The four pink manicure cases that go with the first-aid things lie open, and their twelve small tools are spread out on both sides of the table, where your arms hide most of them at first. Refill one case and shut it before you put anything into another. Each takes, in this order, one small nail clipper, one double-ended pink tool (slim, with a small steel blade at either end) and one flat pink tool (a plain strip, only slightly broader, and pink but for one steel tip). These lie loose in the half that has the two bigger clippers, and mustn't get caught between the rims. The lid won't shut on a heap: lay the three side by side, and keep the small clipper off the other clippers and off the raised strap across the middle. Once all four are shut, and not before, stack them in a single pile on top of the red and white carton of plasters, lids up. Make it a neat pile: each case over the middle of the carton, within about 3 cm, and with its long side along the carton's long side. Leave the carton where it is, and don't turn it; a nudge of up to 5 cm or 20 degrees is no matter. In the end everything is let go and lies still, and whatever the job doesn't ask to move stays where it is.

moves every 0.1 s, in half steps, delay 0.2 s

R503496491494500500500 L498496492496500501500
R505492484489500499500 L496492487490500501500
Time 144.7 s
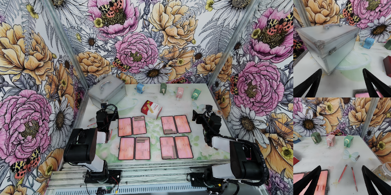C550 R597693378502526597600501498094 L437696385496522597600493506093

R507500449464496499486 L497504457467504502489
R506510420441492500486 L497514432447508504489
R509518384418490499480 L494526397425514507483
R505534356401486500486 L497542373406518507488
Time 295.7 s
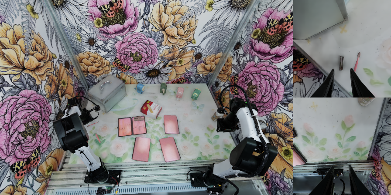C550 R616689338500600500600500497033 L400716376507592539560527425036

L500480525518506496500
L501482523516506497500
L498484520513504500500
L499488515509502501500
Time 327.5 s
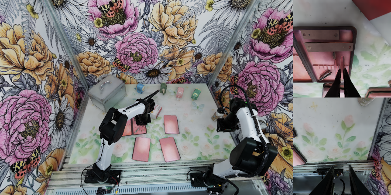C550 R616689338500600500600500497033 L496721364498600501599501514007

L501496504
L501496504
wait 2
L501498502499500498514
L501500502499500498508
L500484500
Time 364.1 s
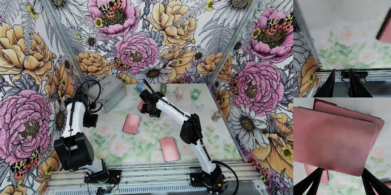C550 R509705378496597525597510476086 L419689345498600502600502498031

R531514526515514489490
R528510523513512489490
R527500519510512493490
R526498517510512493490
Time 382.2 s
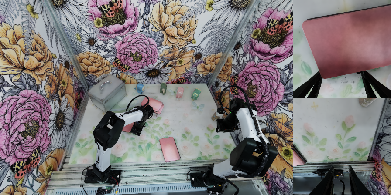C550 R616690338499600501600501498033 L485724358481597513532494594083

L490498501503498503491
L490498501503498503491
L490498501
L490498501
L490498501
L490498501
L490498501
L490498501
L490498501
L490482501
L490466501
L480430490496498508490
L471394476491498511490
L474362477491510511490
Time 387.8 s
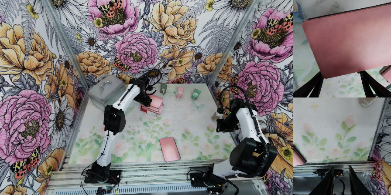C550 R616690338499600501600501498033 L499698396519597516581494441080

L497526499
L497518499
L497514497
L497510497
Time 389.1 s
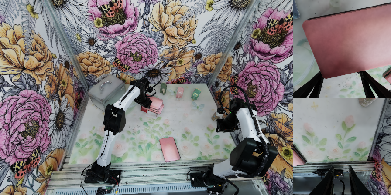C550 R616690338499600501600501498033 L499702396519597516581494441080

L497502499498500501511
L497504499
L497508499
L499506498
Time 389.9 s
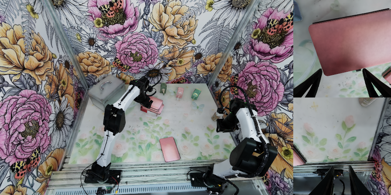C550 R616690338499600501600501498033 L500700397520597517580494441093

L531416438519512494500
L556420417529520491500
L562464386525522494500
L566502383523522495500
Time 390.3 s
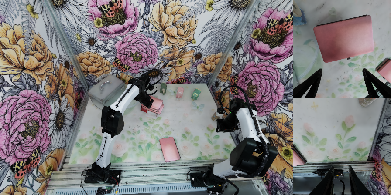C550 R616690338499600501600501498033 L502690390522595520578495438093

L557544381518518496500
L552566387516516497500
L551568389516514497500
L554562393518514496500
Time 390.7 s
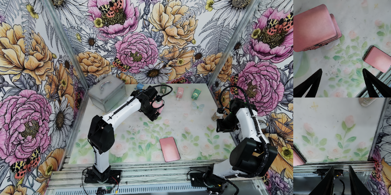C550 R616690338499600501600501498033 L511689364528593523567498425093

L557560389519514494500
L557560388519512494500
L550566379515516495500
L545568377514518498500
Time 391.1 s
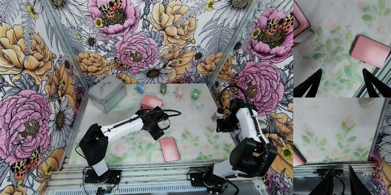C550 R616690338499600501600501498033 L518698344531593522557501418093

L531566387511520501500
L520560399508520504500
L510546434506512505500
L502536460504508505500
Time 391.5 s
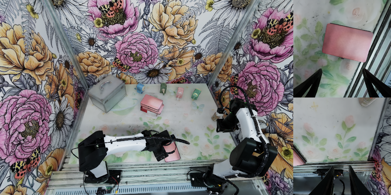C550 R616690338499600501600501498033 L526710316534592520540505408093

L496528487504500505500
L492526501504498507500
L489526506504496507500
L490526507504496507500
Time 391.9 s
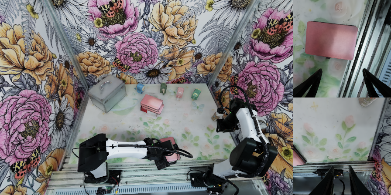C550 R616690338499600501600501498033 L528712308535592517533505406093

L489526506504496505500
L489526506504496505500
L490522503502498506500
L497516503
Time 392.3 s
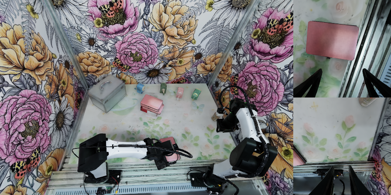C550 R616690338499600501600501498033 L527713309535592519534506406093

L499510503
L498504501
hold
hold
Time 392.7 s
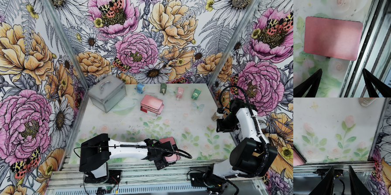C550 R616690338499600501600501498033 L527715309533592520535508407093

hold
L506512500
L513526500500498500500
L513536500
L512540498
L510528499
L511520501
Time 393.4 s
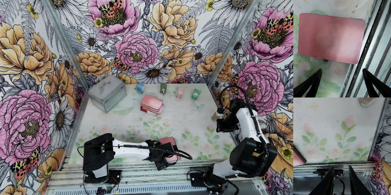C550 R616690338499600501600501498033 L527719309532593520535508407093

L509510501
L507506502
L504502501
hold
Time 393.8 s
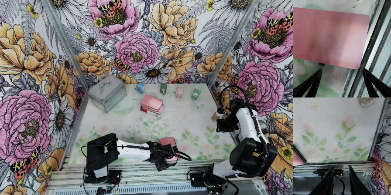C550 R616690338499600501600501498033 L528723309532593520535508407093

hold
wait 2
L500502513
L502502525
L505502530
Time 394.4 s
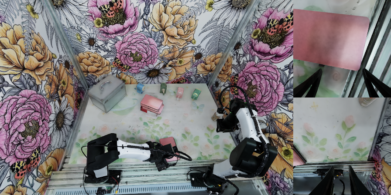C550 R616690338499600501600501498033 L529723309532592520536508407093

L510498532
L522492524
L535486516
L540486513
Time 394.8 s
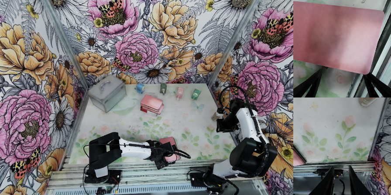C550 R616690338499600501600501498033 L528725312530593520536509407093

L537486511
L528486508
L522486503
L523486499501502496491
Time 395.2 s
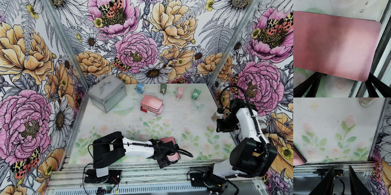C550 R616690338499600501600501498033 L531725313530593520536509407093

L522484495501502496491
L520486498501502496481
L518486496501502496485
L518486498501502496486
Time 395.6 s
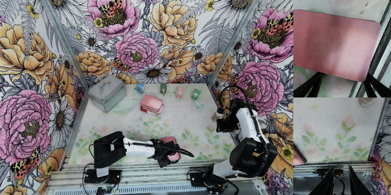C550 R616690338499600501600501498033 L532725313530593520536509407086

L518486498501502496486
L518486498501502496486
L518486498
L516486499
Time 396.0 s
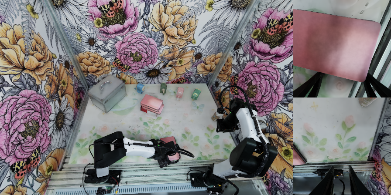C550 R616690338499600501600501498033 L532725313530593520536509407086

L513486502
L510488505
L508490504
L506492505
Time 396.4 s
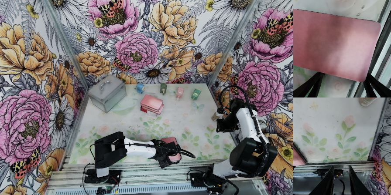C550 R616690338499600501600501498033 L533724312530593520536509407086

L505494503
L505494503
L504494501
L504494501
L504494501
L503494501
L503494501
L503496501
L503496501
L503496501
L502496499
hold
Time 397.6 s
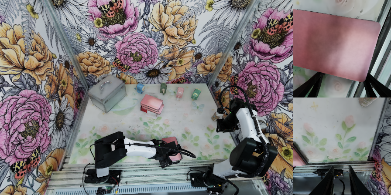C550 R616690338499600501600501498033 L534724312531593520536508407086

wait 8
L498484501
L498468501
L481436500496498508490
L460416498495496516490
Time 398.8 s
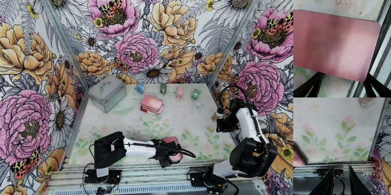C550 R616690338499600501600501498033 L534723312532593520536508407086

L438396511493488525490
L420390525491478530490
L430392556493468523490
L445396576495460516490
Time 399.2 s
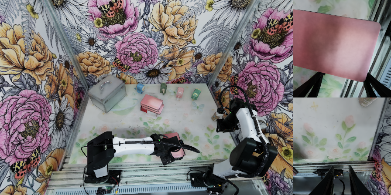C550 R616690338499600501600501498033 L535709313532592520536508407086

L454422605499450509490
L459446628500444506490
L448496640496438514490
L438532641492436519490
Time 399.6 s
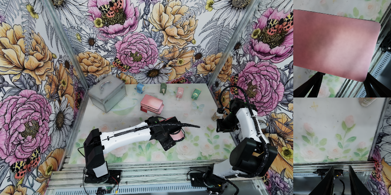C550 R616690338499600501600501498033 L531683328531591527555506417086

L431550633488436523490
L429546627486436523490
L433536626488438521490
L432534624488438521490
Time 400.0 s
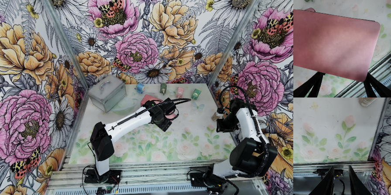C550 R616690338499600501600501498033 L524681349521592533576506435086

L459528643497446509490
L488522661508456498490
L495542623508470499490
L491564576501478504490
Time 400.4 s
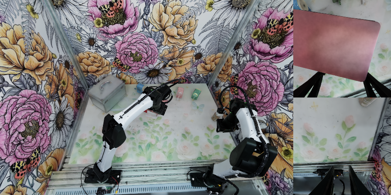C550 R616690338499600501600501498033 L518680376510592537593505464086

L479580521492488513490
L479584500488492514490
L482576497488494514490
L483552499493494513490
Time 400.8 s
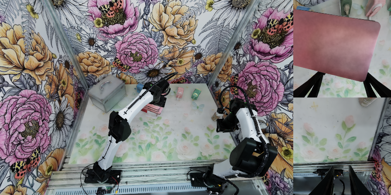C550 R616690338499600501600501498033 L518683388509591541596503473086

L489528506498494507490
L489528506498494507490
L487530504497496509490
L486530502497496509490
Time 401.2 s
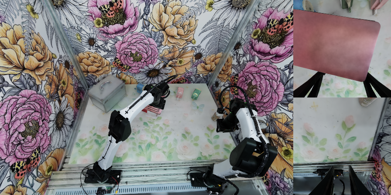C550 R616690338499600501600501498033 L517688387507592539596505473086

L486528502497496509490
L490526501496496508490
L492518502497498505490
L496516501
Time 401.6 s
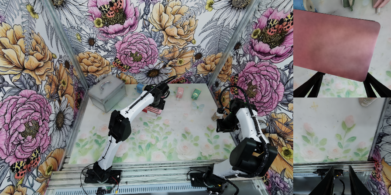C550 R616690338499600501600501498033 L516689387504592539596506474086

L496512501
L498508501
L498504501
hold
